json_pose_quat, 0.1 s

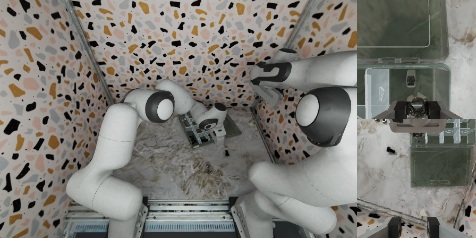R 502 -404 322, 0 1 -100, 94 33 1, 27. L 431 -165 52, 0 0 -100, -94 -33 0, 21. Camera -131 68 894, 65 -1 -76, 0 -100 1
{"right": {"position": [0.502, -0.404, 0.322], "rotation": [0.000, -0.578, -0.816, -0.004], "gripper": 0.027}, "left": {"position": [0.431, -0.165, 0.052], "rotation": [0.002, 0.816, -0.579, -0.001], "gripper": 0.021}}

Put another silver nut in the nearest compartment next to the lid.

{"right": {"rotation": [0.000, -0.578, -0.816, -0.003], "gripper": 0.028}, "left": {"position": [0.430, -0.166, 0.051], "rotation": [0.002, 0.816, -0.578, -0.001], "gripper": 0.034}}
